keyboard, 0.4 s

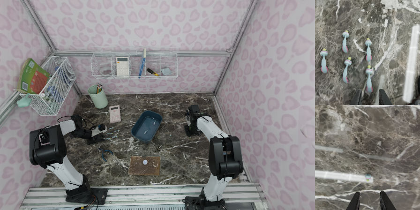R 216 814 448, 4 98 20, 98 -8 19, 28. L -353 845 431, 61 77 17, 28 -1 -96, 25. Camera 877, 0 76 64, 100 0 0

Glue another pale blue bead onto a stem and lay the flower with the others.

R> d3 f11 w1 k1 e2 j1 L> d64 r32 w26 k5 q12 j3 z5
